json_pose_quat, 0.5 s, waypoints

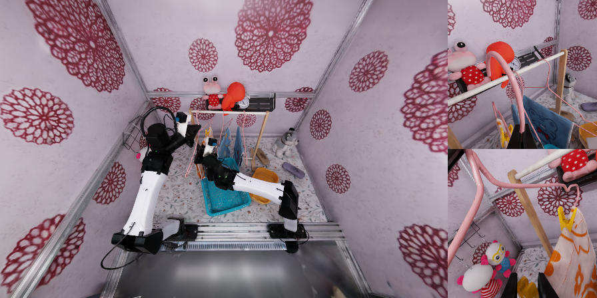R 327 174 373, 92 40 -2, 35 -82 -45, 20. L 347 171 488, 75 -66 -3, -66 -74 -11, 3. Camera -112 56 891, 63 0 -77, 0 -100 0
{"right": {"position": [0.327, 0.174, 0.373], "rotation": [0.299, -0.713, 0.020, -0.634], "gripper": 0.020}, "left": {"position": [0.347, 0.171, 0.488], "rotation": [0.212, 0.657, -0.289, 0.663], "gripper": 0.003}}

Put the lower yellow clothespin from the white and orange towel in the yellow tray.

{"right": {"position": [0.323, 0.175, 0.385], "rotation": [0.370, -0.683, -0.104, -0.622], "gripper": 0.016}, "left": {"position": [0.346, 0.171, 0.490], "rotation": [0.216, 0.653, -0.291, 0.665], "gripper": 0.000}}
